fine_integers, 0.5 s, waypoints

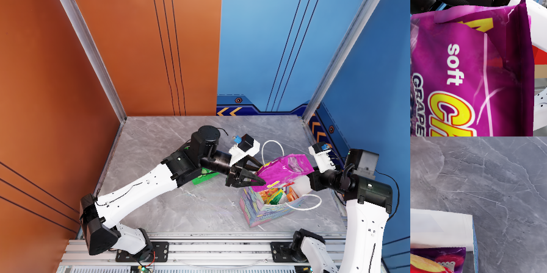R 211 -314 262, 66 19 -73, 28 -96 0, 2. L 124 -100 397, -29 -95 -12, -95 27 16, 43. Camera -138 51 879, 64 1 -77, 0 -100 -1
21099,-31385,26195,-27946,-3979,-11123,224,12376,-10013,39689,11563,-13215,8221,4320

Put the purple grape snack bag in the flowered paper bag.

21088,-31374,26221,-27944,-4006,-11136,0,13560,-15144,34050,17336,-12903,3221,3224
